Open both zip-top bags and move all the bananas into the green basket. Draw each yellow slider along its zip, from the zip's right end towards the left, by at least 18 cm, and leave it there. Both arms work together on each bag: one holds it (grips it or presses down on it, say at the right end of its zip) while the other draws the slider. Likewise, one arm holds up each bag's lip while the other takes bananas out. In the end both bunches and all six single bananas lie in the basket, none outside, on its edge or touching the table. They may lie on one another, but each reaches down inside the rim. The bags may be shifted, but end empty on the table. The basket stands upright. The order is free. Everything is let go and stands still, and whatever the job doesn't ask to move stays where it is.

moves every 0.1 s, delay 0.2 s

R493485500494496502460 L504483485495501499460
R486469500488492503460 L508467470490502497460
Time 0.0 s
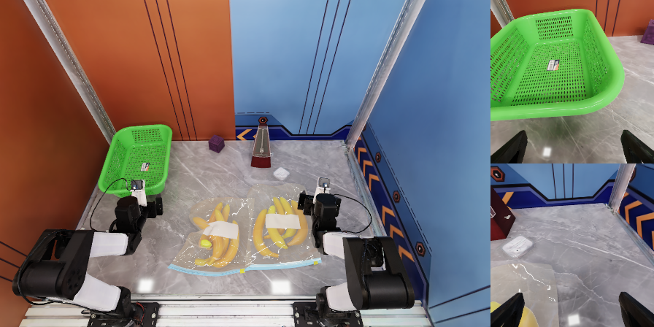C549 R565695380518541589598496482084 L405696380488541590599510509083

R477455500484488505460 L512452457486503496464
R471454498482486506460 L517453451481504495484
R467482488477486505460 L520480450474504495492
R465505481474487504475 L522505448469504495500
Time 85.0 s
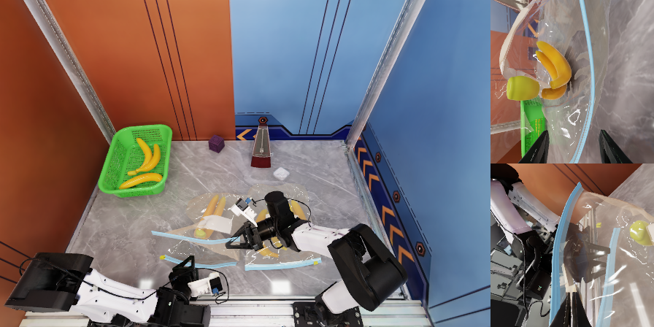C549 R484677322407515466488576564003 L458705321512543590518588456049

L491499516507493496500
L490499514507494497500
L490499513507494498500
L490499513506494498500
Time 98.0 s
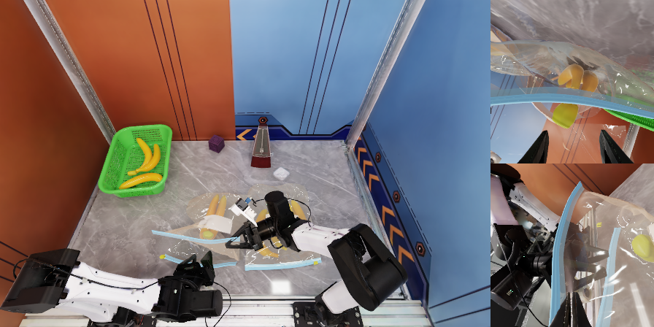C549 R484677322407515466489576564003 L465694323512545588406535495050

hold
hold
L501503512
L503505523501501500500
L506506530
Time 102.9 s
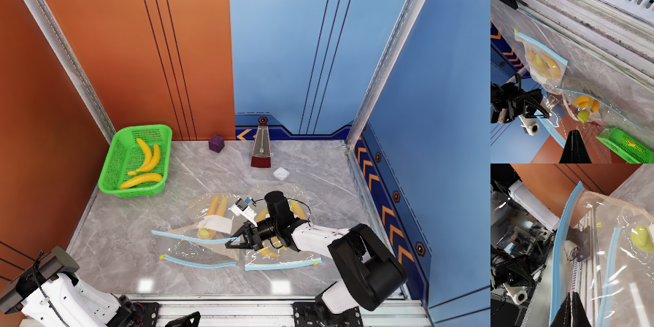C549 R484677322407515466488576564003 L469679278540563566419558494000

L487489503503502504500
L487490504504502504500
L487492506505501504500
L486493508505501505500
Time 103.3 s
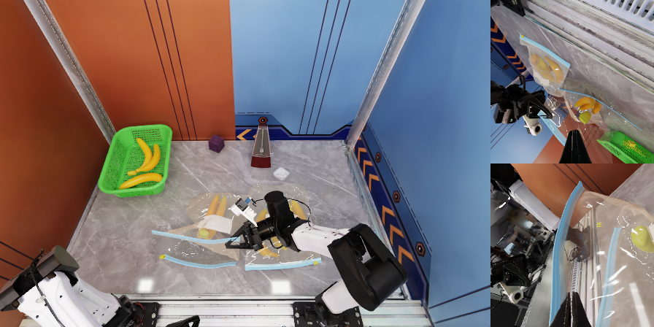C549 R484677322407515466488576564003 L470677276543564564420559494000

L487494509505500505500
L487494509505500505500
L487494509506500505500
L487494510506500505500
L488495509505500504500
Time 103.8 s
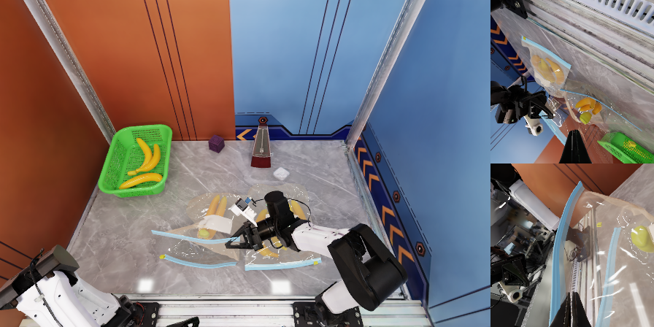C549 R484677322407515466488576564003 L469676275542564564419558495000

L490495508504500503500
L493497506504500503500
L496499505503500502500
L498500503
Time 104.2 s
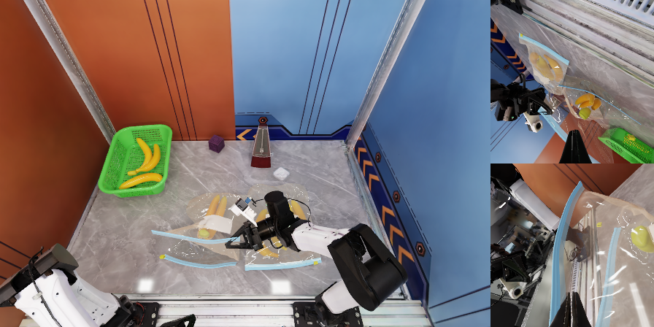C549 R484677322407515466488576564003 L467675277541564565418557496000

hold
hold
hold
hold
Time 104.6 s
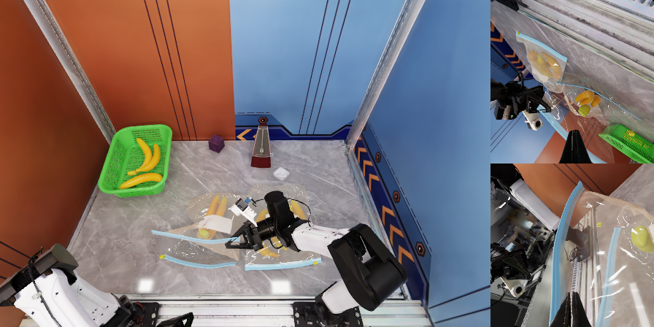C549 R484677322407515466488576564003 L466675277540563566417556497000

R499501496 L501507511505499506540
R498501492500498500498 L501514522510498512540
R498500489500497500498 L502521530514498518535
R496499487500496499498 L502526533516498522511
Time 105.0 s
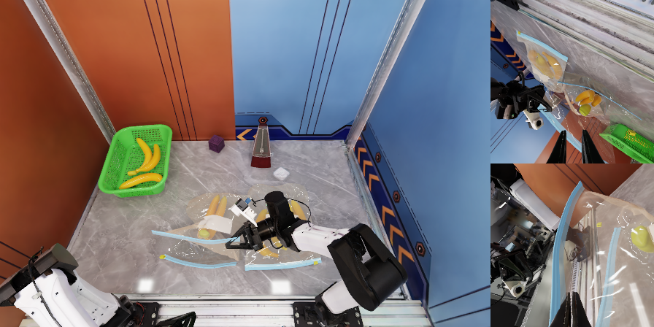C549 R484677322407514466488575565003 L466675279538563568416554497039

R496499483499495499498 L503527532515500523506
R496499481499494499498 L503526532514500523500
R496499481499494499498 L502525534514500523500
R497500482500495499498 L502525535514500524500
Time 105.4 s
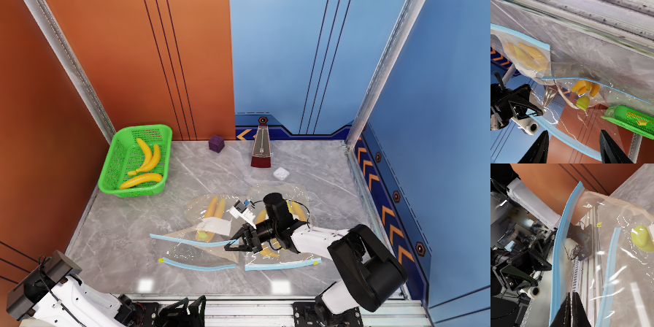C549 R483677319408515463486575564003 L466684292520557580405532500050

R497500481500495500498 L500523536514501524500
R498500481500495500498 L498521537514501524500
R498499485499496500498 L496517536513502523500
R499498490499497499498 L495513533511502521500
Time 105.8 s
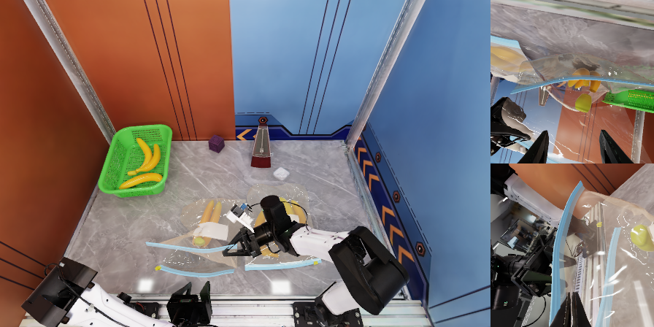C549 R482678315410515460484575564003 L465690304505549587401510500050

R499498493 L495509528510502518500
R499498493 L497506518507502513500
R499498494 L496505515506502512500
R499498494 L494504514505502512500
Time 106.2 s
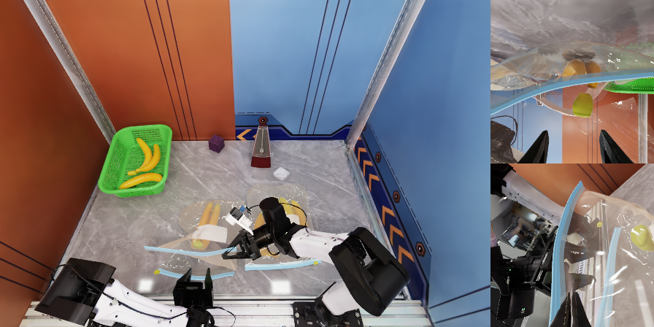C549 R482678314410515459483575564003 L464692311500542591400498501050

R500498495 L492504515505501512500
R500499497 L493504514504500512500
L493504512504500511500
L493505512504500510500
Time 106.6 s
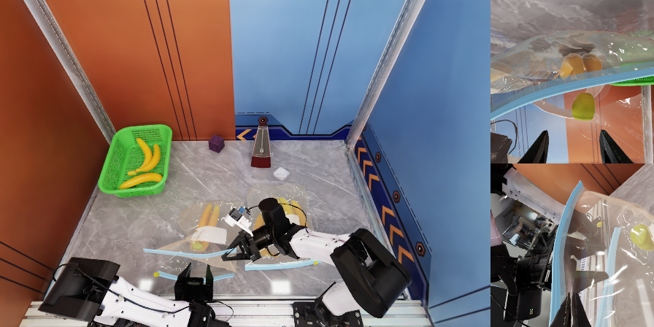C549 R482677313411515458483575563003 L463691314498538592400491501050

L493505512504500510500
L493505511503500510500
L494504508502500508500
L495505505502501507500
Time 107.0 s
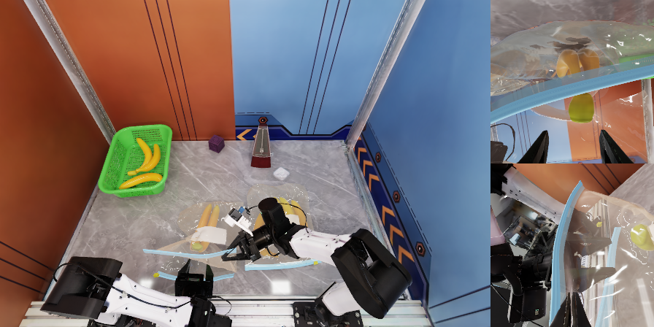C549 R482677313411515458483576563003 L462691317496535594401486500050

L495505504501500506500
L495505503501500506500
L495505503501500505500
L495505503501500505500
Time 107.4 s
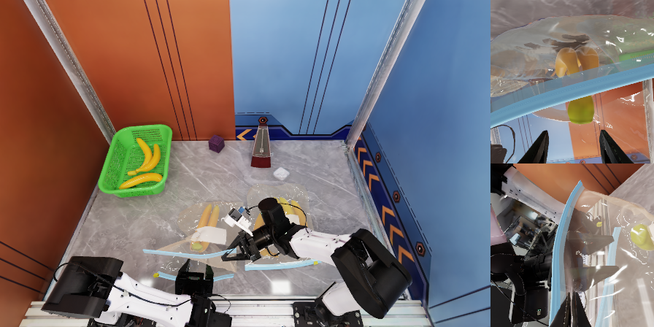C549 R482677313411515458483576563003 L462691318496534594401484501050

L496504503500500505500
L498503502500500503500
hold
hold
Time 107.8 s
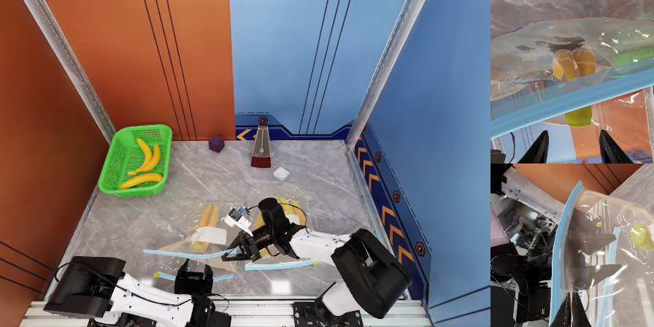C549 R482677313411515458483576563003 L461692319494533594402481501050

hold
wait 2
R500500500500500500504 L499501504499500498500
L498502508498501496500
L497502511497501493500
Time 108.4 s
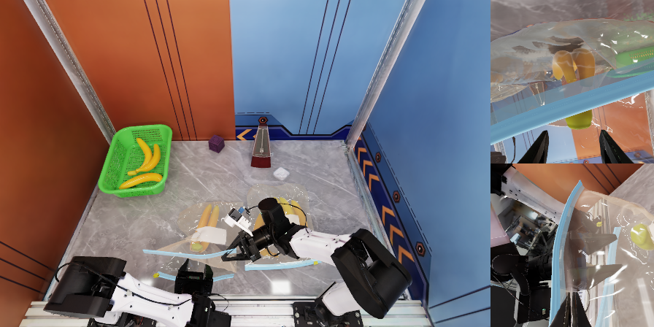C549 R482677312411515457483576563003 L460693319494533594402479501050

L501500511496502490500
R499499502 L505499511496503490500
R499499502 L507501511497503491500
R499499502 L508501511497503493500
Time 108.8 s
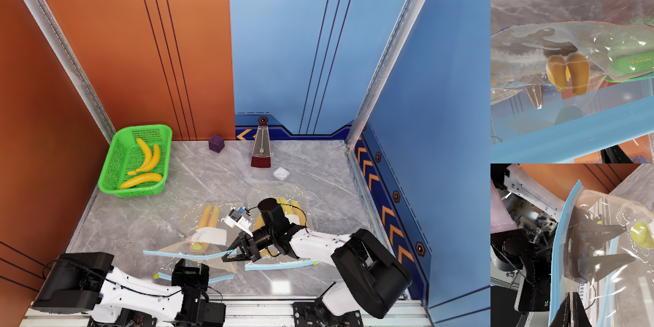C549 R482678312411515457483577562004 L457694324496536593401484502050

R499499502 L510500510498503494500
R499499502 L511499507498502495500
R499499501 L512497507498502493500
L512496507499501492500
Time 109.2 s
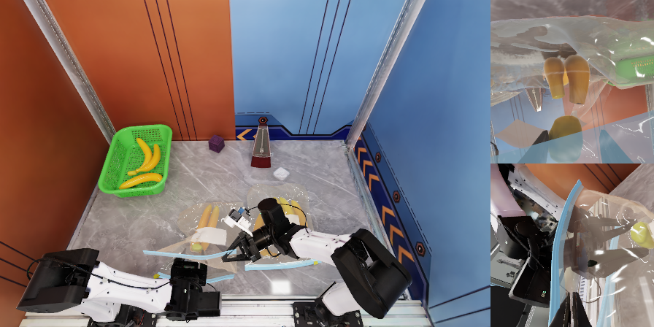C549 R482677312411515457483577562004 L457696326497537593402483504050

L511495508499500491500
L512493509500500490500
L511493510500500490500
L512491508500500489500
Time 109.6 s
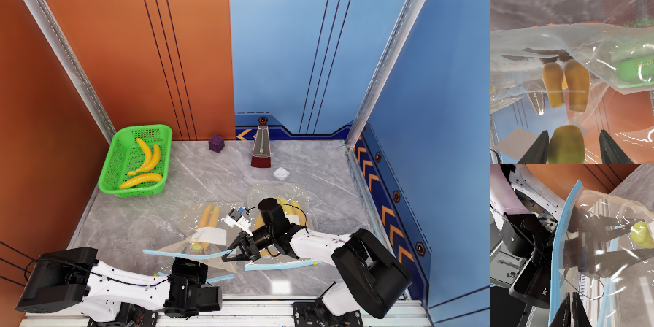C549 R482677312411515457484577561004 L456698329496539592402479505050

L513490504501500489500
L513489502501500488494
L513489502501500488494
L512489502501500488488
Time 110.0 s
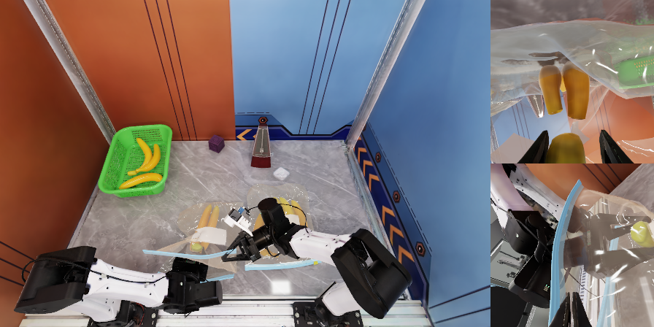C549 R482677312411515457483577561004 L456698330496539592402479505048

L511489502501499488488
L510488502502499489488
L508488502503498490488
L507488503503498491488
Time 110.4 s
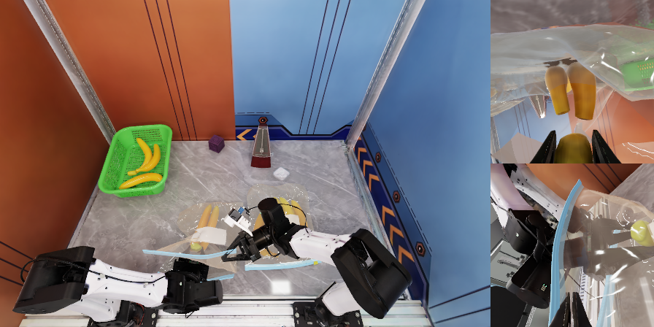C549 R482677312411515457483577562004 L458698329499541591402482507030

L507489503503498492488
L506491502503499494488
R500502501 L506491502503499494494
R500503501 L506492502503499495494
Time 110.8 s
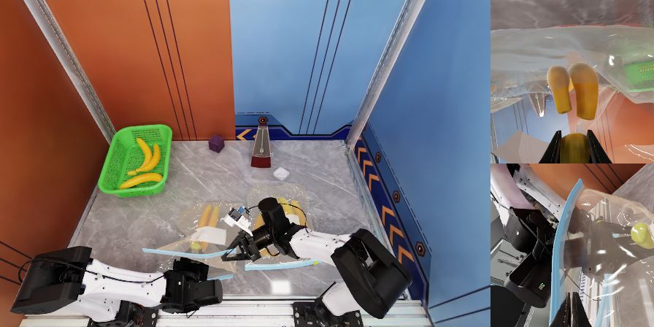C549 R482676312411514457482576563003 L458698329499541591401485506024

R500503500 L506492502503499496494
R500504500 L506493502503499496504
R500504500 L506493502503500497500
R501504500 L505493502503500498500
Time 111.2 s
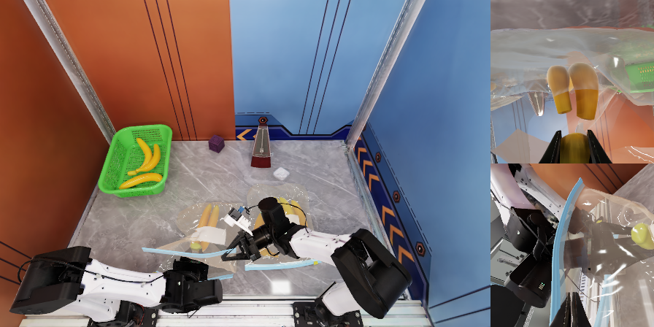C549 R482676313411514457481576563003 L458697329499541591401487505024

R500504500 L505493502502500498500
R500505500 L505494502
R500505500 L504495501
R500505500 L504495501
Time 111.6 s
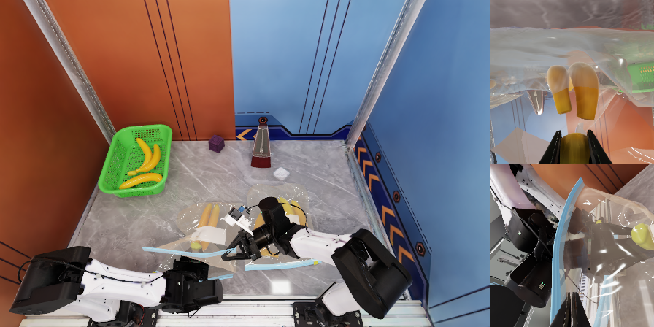C549 R482676313411514457481575563003 L458697330499540592401487505024

R499506500 L504496501
R499506500 L504496501
R499506500 L504496501
R499506500 L503496501
R499506500 L504496501
R499506500 L504496501
R499506500 L504496501
R499506500 L504496501
R499506500 L504496501
R499506500 L504496501
R499506500 L502498498
R499506500 L500499495
R499506500 L498501492
R499507499 L495502490
R499507500 L491503486
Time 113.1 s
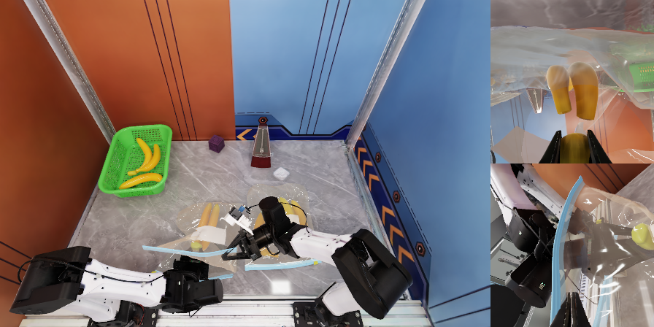C549 R482675313411513456480575563003 L458697330500540592401490504024

R499507501 L488503482501500504500
R499508502500502497500 L486504479501501505500
R499508503500503497500 L482506478500500508500
R499507504500503497500 L477510478499500513500
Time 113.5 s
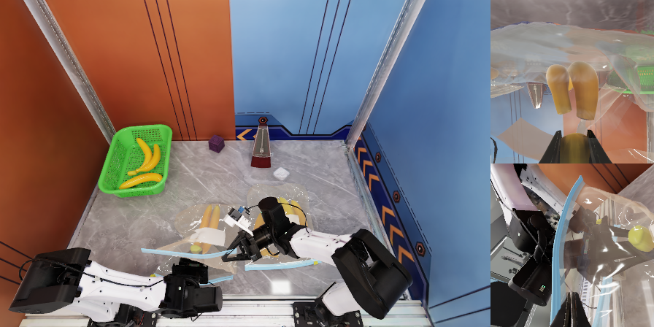C549 R482675312412513454479575562003 L460694325503538593400500504024

R500505503499502498500 L470515481499499518500
R500504502 L466517483498499521500
R500502503 L465520488498499523500
R501502503 L463521490497499526500
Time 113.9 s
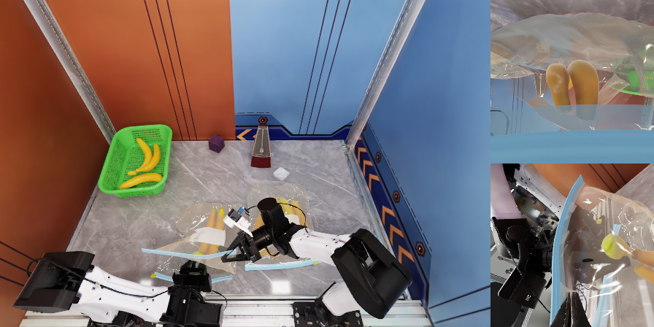C549 R482677311412514455480575563003 L464691319508535593401512504024

R501501503 L462521491497499527500
R501500502 L462520490497500529500
L461520489497500529500
L461520490497499530500
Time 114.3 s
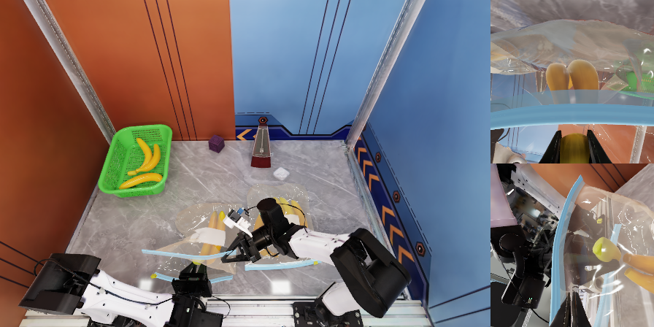C549 R482677311412514455480575563003 L464691316509535593401515504024

L460520492497499530500
L459520495497498530500
L459520498497498531500
L459521499497498531500
